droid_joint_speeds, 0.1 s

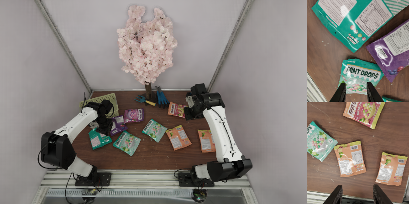R joints 8 80 97 -87 0 0, 274 -268 269, 32 4 -94, 14 -99 0, 47. L joints -14 90 73 -77 0 -92, 248 243 122, -7 1 -100, 98 -21 -7, 31. Camera -125 -71 871, 65 2 -76, 1 -100 -2

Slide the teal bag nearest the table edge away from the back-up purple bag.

[0.00, 0.00, 0.00, 0.00, 0.00, 0.00, 0.50, -0.48, 0.06, -0.09, 0.35, 0.03, 0.21, 0.68]
